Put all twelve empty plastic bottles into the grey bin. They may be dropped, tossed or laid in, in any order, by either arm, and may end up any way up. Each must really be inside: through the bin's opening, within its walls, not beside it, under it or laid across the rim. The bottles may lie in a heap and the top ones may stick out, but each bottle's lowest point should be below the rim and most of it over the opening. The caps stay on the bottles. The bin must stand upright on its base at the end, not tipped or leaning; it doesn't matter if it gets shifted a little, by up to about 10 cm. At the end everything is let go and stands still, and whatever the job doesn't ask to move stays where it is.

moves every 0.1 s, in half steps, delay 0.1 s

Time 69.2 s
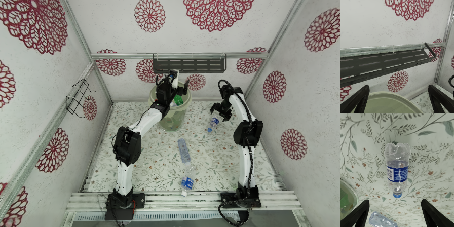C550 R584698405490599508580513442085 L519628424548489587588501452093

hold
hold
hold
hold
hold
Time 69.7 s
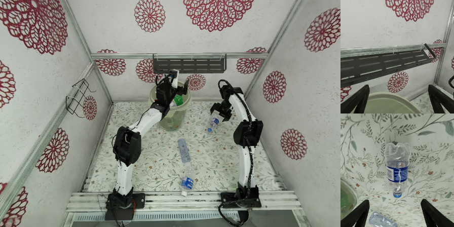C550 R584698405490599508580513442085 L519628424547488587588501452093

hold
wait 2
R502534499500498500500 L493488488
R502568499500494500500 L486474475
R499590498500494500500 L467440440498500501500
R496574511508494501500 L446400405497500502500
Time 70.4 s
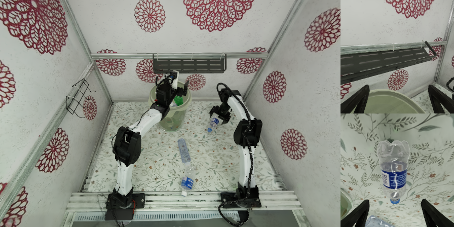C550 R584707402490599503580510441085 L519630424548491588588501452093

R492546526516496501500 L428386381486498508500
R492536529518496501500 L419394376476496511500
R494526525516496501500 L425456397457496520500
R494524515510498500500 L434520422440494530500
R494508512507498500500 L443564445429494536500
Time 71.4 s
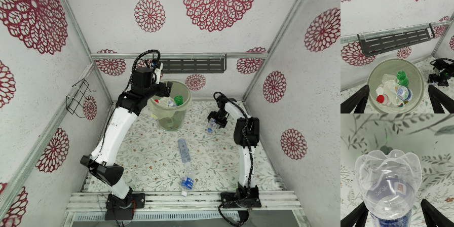C550 R584720406490599508581513442085 L493612393537540584591501459093

R495504494 L481574472460500517500
R495502494 L490548480474502512500
L496524488486502505500
R500496500 L500508493492502503500
R501494502 L502504496
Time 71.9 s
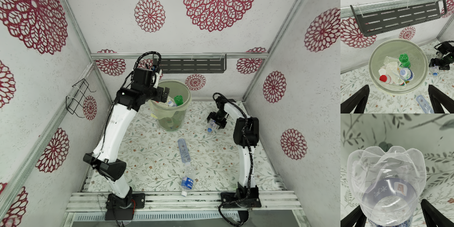C550 R583722405490599506581512443085 L490621389533556576592501460093

R501492502
R501494502 L502502499
R501494502 L502504499
R501494502
R501494502
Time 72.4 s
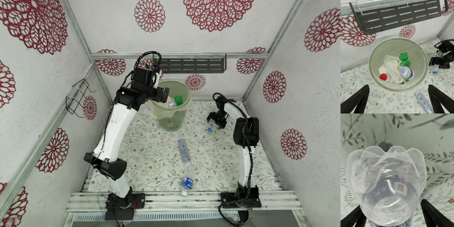C550 R583722405490599506581512443085 L490621389533557575592501460093

R501494502
R501494502
R501494502
R501494502503500500460 L508510484497500502500
R501494502503500500460 L514520469491500504500
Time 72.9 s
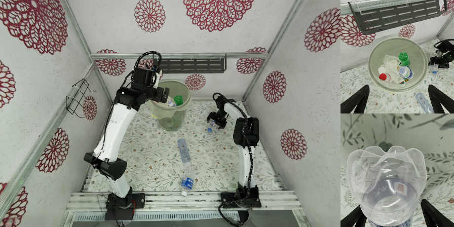C550 R583722405490599506581512443066 L490621389533557575591501459093

R501494502503500500460 L530548427476500508500
R501494502500500500460 L543566388467498512500
R503478500500500500460 L547582357456494515500
R503462500500500500460 L539584343455490516500
R506412501 L530588344454486519500
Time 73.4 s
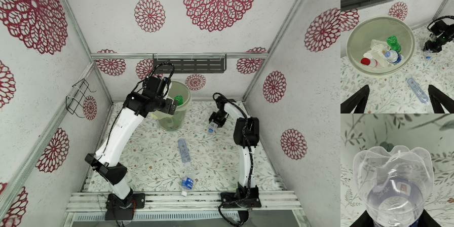C550 R583721405490599507581513443056 L501633373533572562589499454093

R508368497 L525596344452484523500
R506344491503498500490 L524600346452482523500
R505346476502498499490 L521600349454482525500
R489352468512490496490 L521602352455480526500
R472356469524482492490 L522604356455480526500
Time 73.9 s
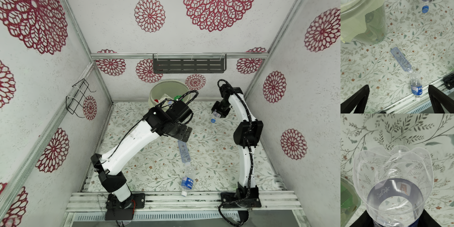C550 R583690409489597519582520447056 L513652338521592534589496455093

R450358480539472488490 L525614361456480528500
R432348499554466485490 L526622362454482529500
R417346520565460483490 L529630366456484528500
R416354535572460483490 L528632371459484526500
R415366549574462482490 L523642398467484520500
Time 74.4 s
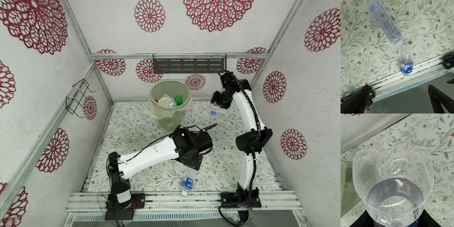C550 R571661405488589544592527471056 L521673314506599511591499458093

R409366559577462482490 L520648420474486515500
R398362567581460484490 L512620456485488506500
R389358571585460486490 L509590478494490502500
R377356575589460488490 L507546492499492498500
R365354577591460491490 L504522495
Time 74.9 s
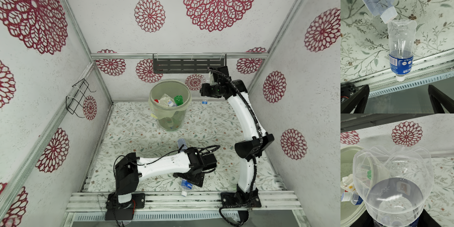C550 R550639412479566572597522509056 L524697302498600497593500463093

R353370581592462496490 L495512494
R343396588590464497490 L487512492500498507500
R344448595580470497490 L481512492500498510500
R349490599572472499490 L480512490500498510500
R369516591561478501490 L481510492500500510500
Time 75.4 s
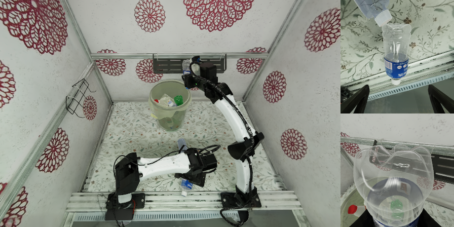C550 R519619423457523587590504543056 L526698302502600498594498465094

R386524581555480503490 L484508495500500507500
R411538567545486506490 L487504500502500506500
R428548557535488506490 L491502502
R450548543525492506490 L497498502
R464548535518496507490 L498498504
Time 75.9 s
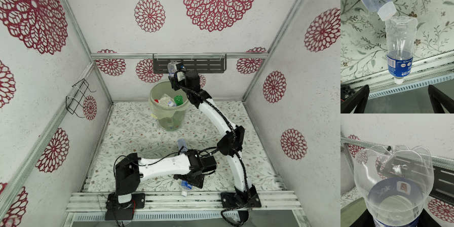C550 R505627434451507587587494550056 L524699301498600497594501465094

R474538525512496506490
R477528520509498506490
R479524516508498504539
R481526514505498504539
R481532514502498503531
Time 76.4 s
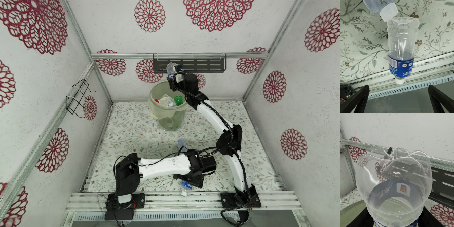C550 R504628435450500587586492550092 L523699301498600498594502465094

R481536514
R482536513
R487532510
R494516505
hold
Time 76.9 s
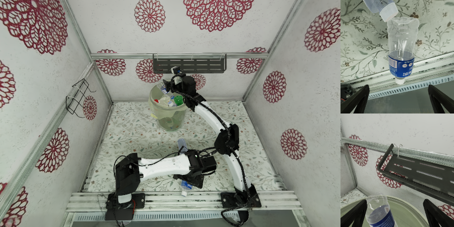C550 R501633437449500586586492551093 L523699301498600498594502465094

R502488499
R503488498
R502490499
R502492499
R502492499
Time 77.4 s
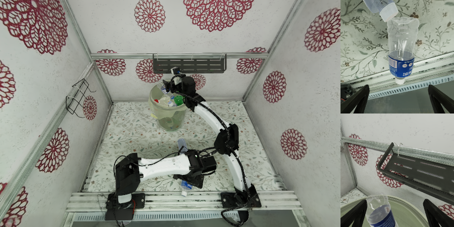C550 R501634437449500586586492551093 L523699301498600498594502465094

R502492499
R502492499
R502492499
R502492499
R502494499
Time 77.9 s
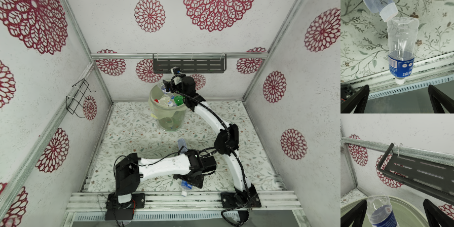C550 R501633437449500586586492551093 L523699301498600498594502465094

hold
hold
hold
R510488487 L505532496
R518474474 L509562496499504498500
R539442436 L506588495
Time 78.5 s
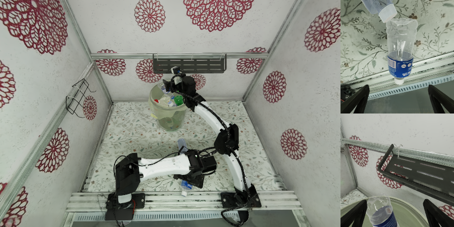C550 R501635437449501586586492551093 L524701302499600499594500465094

R560396400500500500500 L504598495
R576362362492498499500 L506586495
R581350341483498498500 L509574496
R575404341465496486500 L508558497
R562480350446496475500 L505550496
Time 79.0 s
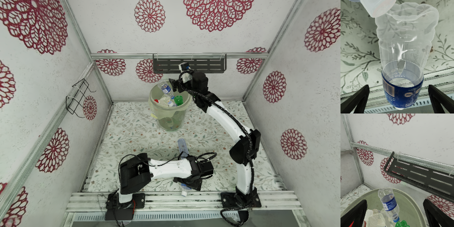C550 R514610413449506586585494552093 L524716301498600498593502464094

R547550369432496466500 L505534496
R539588378424496462500 L501522494
R534590399435496467500 L496516495
R532574416448498474500 L492514493
R523564448463498480500 L490514493
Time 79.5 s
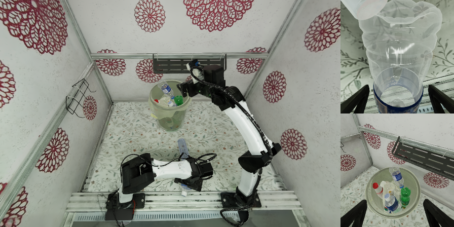C550 R520612395449536578584499555093 L526718302500600498593500464094

R513546468475500486500 L490514493
R507528482487500492500 L491512494
R501522492491500494500 L495508496
R498522494494498495500 L499504498
R498520497495498496500
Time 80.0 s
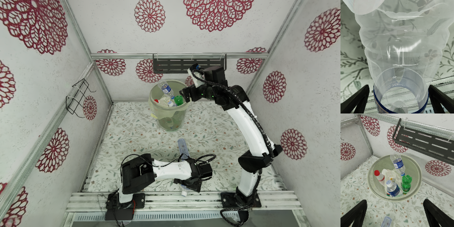C550 R523616390452548573584500555093 L524720301499600498593500464094

R496516498
R497514500
R499504498
hold
hold
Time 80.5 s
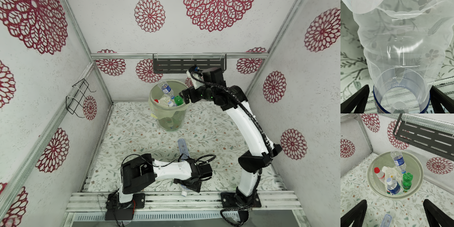C550 R522619390452550572583501555093 L524720301498600498593501463094

R504514495493504500500 L499500498498500501460
R507532490487510502500 L499500498498500501460
R518578477468522507489 L499500498498500501460
R528608464456534511489 L500498500500498500460
R538618457450546517494 L502478499500500500460
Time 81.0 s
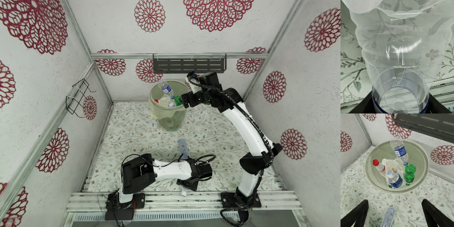C550 R523632387456561566585507551085 L524720301498600498593501463059

R540618457448554521500 L502458499500500500460
R536620458450558523500 L502404499500500500460
R533624460447560523500 L503356500
R528630457446560518500 L483320498508494491490
R524632455444558515500 L452304493516488488490
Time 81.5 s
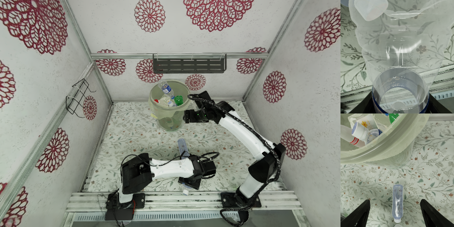C550 R531664377470583547595525516083 L527709301498600498593501463059

R511632444439550506500 L402314493532474479490
R499634436435542497500 L376328501544462472490
R471604412438502474500 L357346523555454463490
R455576381439466453500 L355358544560448460490
R456540375459438448500 L369370581563450460490
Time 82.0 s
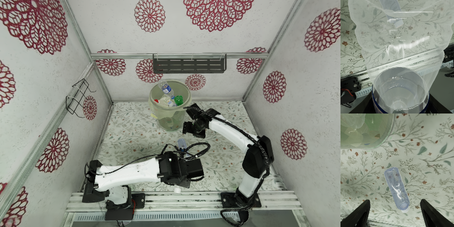C550 R530691365482597518597521487083 L510673299519597518595487473059

R472518383479424453500 L382372606564454462490
R509528423488448467500 L407378635564464469490
R532542466492476476500 L424378655564470475490
R538538497494494482500 L449376669565484483490
R533526508498498487500 L473368670566496488490
